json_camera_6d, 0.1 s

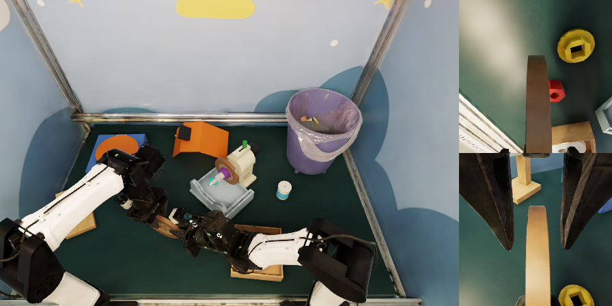R -160 226 785, -88 -6 48, 38 -70 61, 12. L -207 194 777, 21 70 68, 37 -70 61, 38. Camera 882, 2 -64 -76
{"right": {"position": [-0.160, 0.226, 0.785], "rotation": [-0.300, -0.712, -0.635, 0.377, -0.700, 0.607], "gripper": 0.012}, "left": {"position": [-0.207, 0.194, 0.777], "rotation": [-0.904, -0.126, 0.409, 0.372, -0.703, 0.606], "gripper": 0.038}}

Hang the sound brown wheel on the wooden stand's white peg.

{"right": {"position": [-0.160, 0.226, 0.785], "rotation": [-0.300, -0.712, -0.635, 0.377, -0.700, 0.607], "gripper": 0.000}, "left": {"position": [-0.206, 0.195, 0.776], "rotation": [-0.902, -0.132, 0.411, 0.376, -0.708, 0.597], "gripper": 0.033}}
